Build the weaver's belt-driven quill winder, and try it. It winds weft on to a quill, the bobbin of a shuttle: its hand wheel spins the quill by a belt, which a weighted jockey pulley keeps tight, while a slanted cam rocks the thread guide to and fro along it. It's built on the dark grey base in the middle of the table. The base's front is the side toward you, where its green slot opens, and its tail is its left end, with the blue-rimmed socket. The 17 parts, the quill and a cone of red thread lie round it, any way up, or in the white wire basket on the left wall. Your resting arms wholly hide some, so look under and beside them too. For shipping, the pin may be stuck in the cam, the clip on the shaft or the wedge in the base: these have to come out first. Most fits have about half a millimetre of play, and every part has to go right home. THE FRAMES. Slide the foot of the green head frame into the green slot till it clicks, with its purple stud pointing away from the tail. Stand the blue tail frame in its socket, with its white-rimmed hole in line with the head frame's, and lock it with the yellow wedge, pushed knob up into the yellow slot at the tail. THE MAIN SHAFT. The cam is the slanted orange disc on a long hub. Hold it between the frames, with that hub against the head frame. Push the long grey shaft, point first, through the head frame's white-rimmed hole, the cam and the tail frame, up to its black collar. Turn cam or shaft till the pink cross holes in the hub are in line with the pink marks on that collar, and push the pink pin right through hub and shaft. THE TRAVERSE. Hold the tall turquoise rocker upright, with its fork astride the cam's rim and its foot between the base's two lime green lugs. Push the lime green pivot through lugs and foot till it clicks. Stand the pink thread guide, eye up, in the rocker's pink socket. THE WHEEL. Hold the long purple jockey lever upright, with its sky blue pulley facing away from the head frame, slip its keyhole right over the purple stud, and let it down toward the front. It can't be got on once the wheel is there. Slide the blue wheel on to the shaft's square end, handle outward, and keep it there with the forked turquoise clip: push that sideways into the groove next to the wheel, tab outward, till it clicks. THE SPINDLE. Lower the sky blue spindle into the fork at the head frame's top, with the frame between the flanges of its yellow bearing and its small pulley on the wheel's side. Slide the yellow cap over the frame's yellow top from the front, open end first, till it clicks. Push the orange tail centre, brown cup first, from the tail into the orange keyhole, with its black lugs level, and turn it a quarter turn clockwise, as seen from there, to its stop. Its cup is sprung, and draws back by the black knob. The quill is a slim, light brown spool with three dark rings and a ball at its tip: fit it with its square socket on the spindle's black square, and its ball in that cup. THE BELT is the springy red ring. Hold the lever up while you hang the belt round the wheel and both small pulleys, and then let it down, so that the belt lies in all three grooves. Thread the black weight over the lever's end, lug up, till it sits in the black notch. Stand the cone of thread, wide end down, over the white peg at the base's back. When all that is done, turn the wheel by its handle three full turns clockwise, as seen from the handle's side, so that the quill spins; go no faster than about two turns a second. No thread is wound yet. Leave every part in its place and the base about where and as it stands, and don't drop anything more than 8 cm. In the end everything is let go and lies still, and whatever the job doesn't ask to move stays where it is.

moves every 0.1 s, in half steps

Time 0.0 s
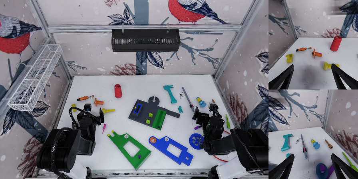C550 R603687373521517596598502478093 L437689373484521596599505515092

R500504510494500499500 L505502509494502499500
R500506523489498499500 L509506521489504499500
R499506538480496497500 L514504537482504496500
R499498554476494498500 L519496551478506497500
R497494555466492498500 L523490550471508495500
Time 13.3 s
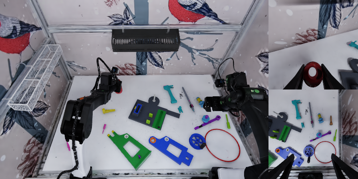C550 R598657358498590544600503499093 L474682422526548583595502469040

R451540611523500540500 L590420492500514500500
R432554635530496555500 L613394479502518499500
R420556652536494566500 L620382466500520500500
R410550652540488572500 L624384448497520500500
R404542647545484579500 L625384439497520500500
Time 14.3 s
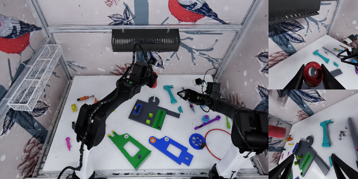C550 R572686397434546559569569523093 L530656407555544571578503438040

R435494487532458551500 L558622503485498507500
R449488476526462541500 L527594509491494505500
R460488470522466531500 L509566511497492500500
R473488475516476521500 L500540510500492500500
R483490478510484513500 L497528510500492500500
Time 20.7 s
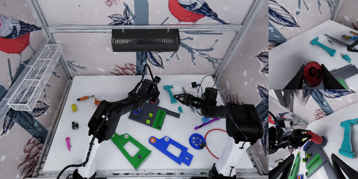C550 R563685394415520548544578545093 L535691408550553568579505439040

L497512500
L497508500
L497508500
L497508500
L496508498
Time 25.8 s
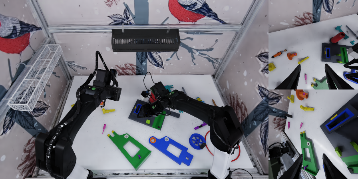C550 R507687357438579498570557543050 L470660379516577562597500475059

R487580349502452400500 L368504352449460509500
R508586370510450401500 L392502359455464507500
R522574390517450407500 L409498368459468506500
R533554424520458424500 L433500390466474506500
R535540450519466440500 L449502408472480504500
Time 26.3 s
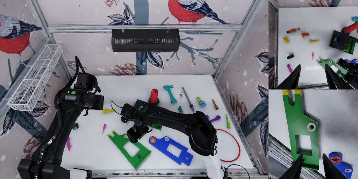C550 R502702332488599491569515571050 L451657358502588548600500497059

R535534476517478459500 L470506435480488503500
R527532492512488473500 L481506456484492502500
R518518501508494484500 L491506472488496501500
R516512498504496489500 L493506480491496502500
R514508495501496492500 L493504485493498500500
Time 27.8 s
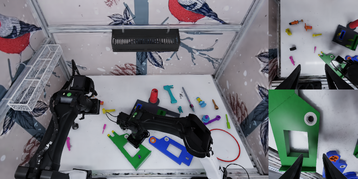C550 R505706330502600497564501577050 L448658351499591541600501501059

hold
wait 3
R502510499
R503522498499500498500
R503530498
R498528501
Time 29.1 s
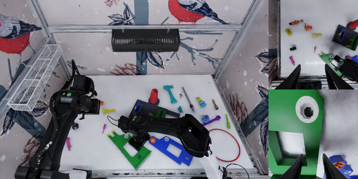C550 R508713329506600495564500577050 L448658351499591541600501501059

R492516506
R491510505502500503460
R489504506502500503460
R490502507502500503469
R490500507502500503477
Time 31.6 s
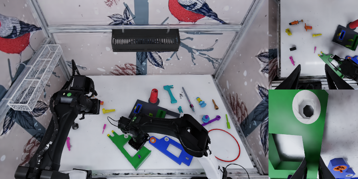C550 R507715329506600495564500577023 L448658351499591541600501501059

R498448501
R502428499
R507422490
R517424482492500496490
R525438476491500495490
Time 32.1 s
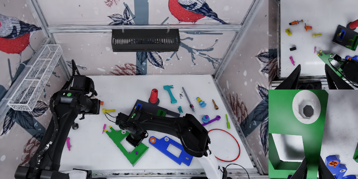C550 R504708332503600500564498577023 L448658351499591541600501501059

R525448476491500495490
R525456476492500496490
R523458477492500499490
R519458478492500499490
R517458479493500500490
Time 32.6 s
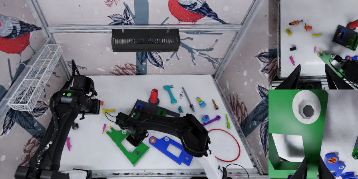C550 R505707332505600498564498577023 L448658351499591541600501501059

R517460482
R511464484
R506476488
R505496491
R504506495
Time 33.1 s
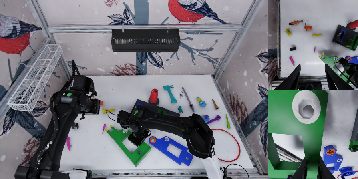C550 R507701330504600497564500577023 L448658351499591541600501501059

R499508498
R500508500
R498508501
R498508501
R498508501
R498508501
R498508501
R498508501
R498508501
R498488517507504502490
R497470532513506507490
R497434555525508516490
R499400574534512524490
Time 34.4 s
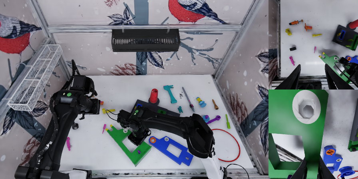C550 R507700331503600499565499576023 L448658351499591541600501501059

R505356592546516533490
R508318602556518540490
R517298601563520542490
R526296596563522542490
R543304588562524538490 L522496509502504486482
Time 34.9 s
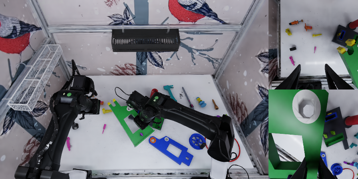C550 R510671346484595528573493568023 L448658351499591541600501501055

R551306582561526536490 L545490516508510474482
R560310572560528535490 L585474528517520449490
R564308564561530536490 L618458535523528432500
R563324552554528534490 L648428535533542414500
R560336545551526534490 L667398533540552404500
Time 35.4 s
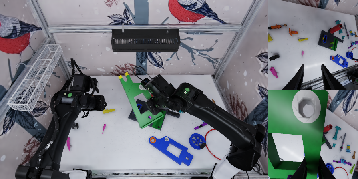C550 R522643355475580554583488555023 L463654356530583548595471489042

R549364538545522529490 L672366517547562401500
R542384531539520525490 L673342498552572400500
R526410528530516520490 L655336472551576408500
R515428526526512518490 L635336449551580418500
R508440524522510516490 L609360442544572436500
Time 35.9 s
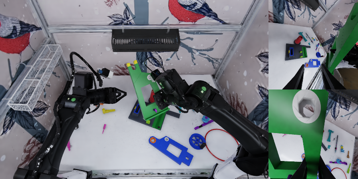C550 R527633357475573564586487549023 L490632356581540542558437448042

R507446522519508515490 L586382439539564450500
R506446521519508515490 L570416454529546465500
R506446521519508515490 L560444469520532477500
R503448518519508515490 L540462480515520486500
R500454513517506515490 L521474489511512491500
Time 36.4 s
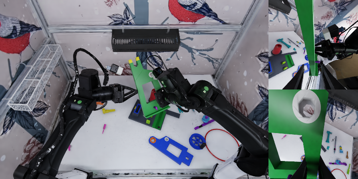C550 R528630358474569568588488546023 L502621351594520527534437430042

R497466510511504511490 L509484495506508495500
R495484506505502506490 L506490495505508496500
R495500504 L506492495505508496500
R497510502 L506492495505508496500
R497512500 L505494496503506498500
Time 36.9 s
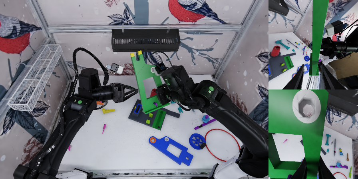C550 R528625359472564572589489544023 L502620350595518526531438428042

R497512500 L503498498
R497512500
R497512500
R497510500
R497510500
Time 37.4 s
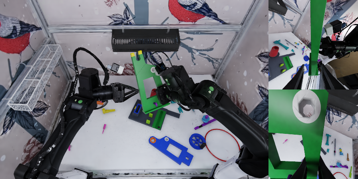C550 R528625359472564572589490544023 L503620350595517524530437428042

R497510500
R497510500
R497508500
R499506498
R502504499
hold
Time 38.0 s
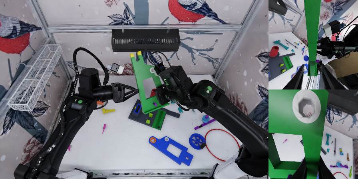C550 R528626360473565571589489544023 L503620350595517524530437428042

hold
hold
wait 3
L509500505
L517500509
L524502515
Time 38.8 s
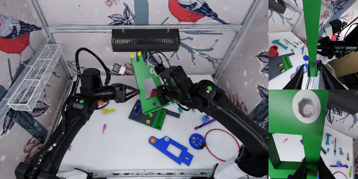C550 R528627359473565571589489544023 L504621350596518523529437428042

L522496516
L519490515506496498500
L511486511506496498500
L511484511505496496500
L513486513503494498500
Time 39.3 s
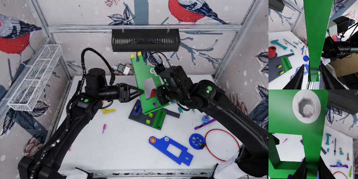C550 R528627359473565571589489544023 L508622351596518522529437428042

L517488512503496498500
L513488510503496498500
L506486511503494498460
L500484510503494498460
L499484508503494498481
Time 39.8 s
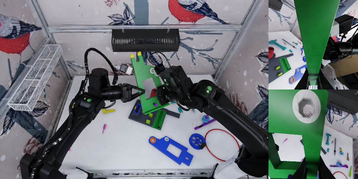C550 R528627359473565571589489544023 L510623351596518521528437428015

L497486510504494499485
L497486510504494499485
L497486510504494499485
L499486508504496499490
L498486507504496499490
L498488507504496499490
L498488504
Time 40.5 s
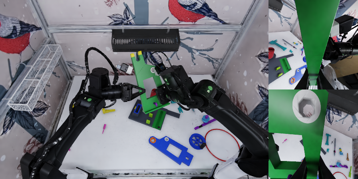C550 R528626360473565571589489544023 L511622352596518522528437428016

L498490501
R499504498 L498492501
R499504498 L498492501
R499504498 L498492501
R499504498 L498492501
R499504498 L498492501
R499504498 L498492501
R499504498 L498492501
R499504498 L498492501
L498492501
L498494501
R499504498500500500514 L498494501
R499504498500500500511 L498494501
R499504498500500500509 L498494501
R502508496 L501496492503506498490
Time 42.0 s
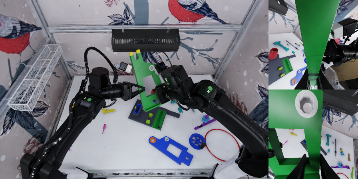C550 R528625360472563572590491542034 L510622354594519527533437429016

R504508495498496494500 L503496485502510496490
R504508495497496492500 L503496485503510498490
R504510495497496492500 L502498486502508499490
R504510495497496492500 L502498486502508499490
R504510495497496492500 L502498486502508499490
R502510496497496492500 L503498488502508499490
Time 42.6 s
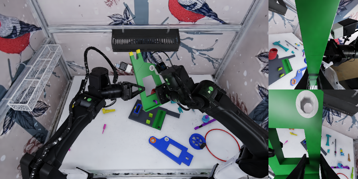C550 R528625360472563573590491543034 L510621354595518526532438429016

R503510498496498495500 L501498489502506499490
R503512500496500495500 L503500490
R503510500 L501500492
R504510502 L502498493
R502506503 L501496494
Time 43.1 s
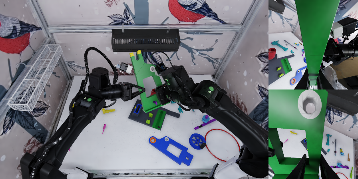C550 R528625359471564571589491544034 L510622353595518524530437428016

R504506505 L500496497
R502506503 L500496497
R501504504 L500496497
R501504504 L499496498
R501504504 L500496500
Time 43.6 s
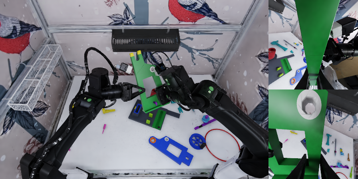C550 R528626359471564571589490545034 L510622352595518524530437428016

R501504504 L500496500
R502504503 L500496500
R502504503 L500496500
R502504503 L500496500
R502504503 L500496500
R501504502 L498496501
L498496501
L500496500
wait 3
R502492486
R505482471499498498500
R513468457
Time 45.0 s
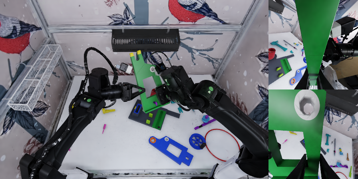C550 R528625359473564572590489543034 L511621352596517523529438427016

R517456447
R520452444 L497504510
R523454445 L496514518495494504490
R518464458 L497520522494492505490
R511472471499498506500 L496520521491492505490
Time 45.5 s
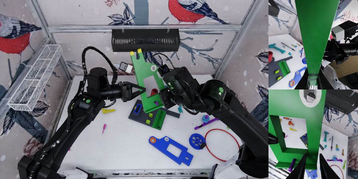C550 R532622351477568570588485544034 L510618351596514523527441424016

R503470485503498510500 L498522517491494505490
R492458493507498520500 L503526508488500504490
R488452497510498523500 L507528502488502504490
R486450498511498524500 L506526501488504504490
R486450498510498523500 L504522499490504503490
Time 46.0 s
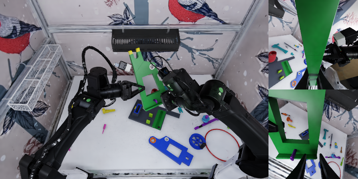C550 R533623350478570568588484545034 L510620353595516526530440426016

R487452500511498521500 L504514495492504503490
R492460499509498518500 L502506493
R496476498506498511500 L502502493
R497490500 L502498493
R496502501 L501496494
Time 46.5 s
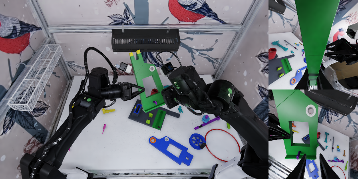C550 R532617349472564571589490544034 L510622353595518525530437428016

R496506501 L502494496
R498506501 L500494497
R498506501 L500496497
R498506501
R498506501
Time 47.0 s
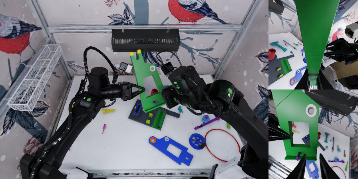C550 R532617349471564571589490545034 L510621352596517524529438427016

R498506501
R498506501
R498506501
R500506500
R500504500
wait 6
R515492513500502503500
R528484529
R547488545500500503500
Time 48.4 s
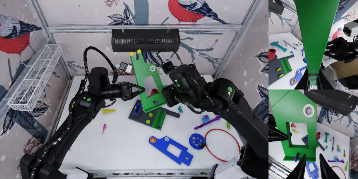C550 R534616352472564571589490544034 L510621352596517524529438427016

R563498555497498500500
R571546544489490489500
R573582532483486481500
R573618510475482477500
R567628499473480478500
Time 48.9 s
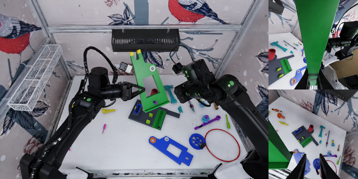C550 R551632360483577561588485544034 L510621352596517524529438427016

R556636485471476485500
R546636477468472492500
R517638469461468505500
R494642462457466516500
R469638450452464529500
